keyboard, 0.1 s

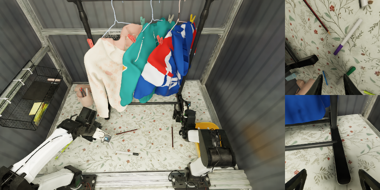R 257 806 520, 7 43 90, 99 5 -10, 92. L -264 760 356, 16 92 35, -41 39 -82, 33. Camera 889, -1 77 64, 100 1 0

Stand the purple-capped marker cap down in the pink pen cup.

L> d6 f6 s5 k1 e3 j2
